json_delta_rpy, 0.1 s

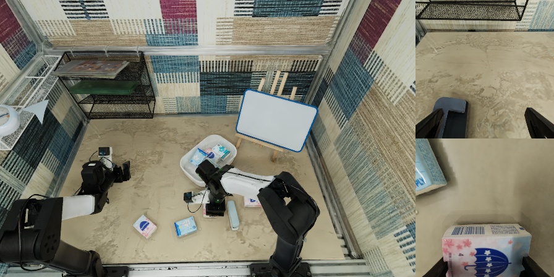R 235 -81 23, 0 17 -99, 100 0 0, 67. L 399 310 91, 89 0 -45, -1 -100 -1, 93. Camera -107 -63 886, 62 -1 -78, -2 -100 -1

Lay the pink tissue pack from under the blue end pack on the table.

{"right": {"position": {"x": -1.6, "y": -2.1, "z": 10.1}, "rotation": {"roll": -0.3, "pitch": 0.5, "yaw": -0.3}, "grip": 0.99}}
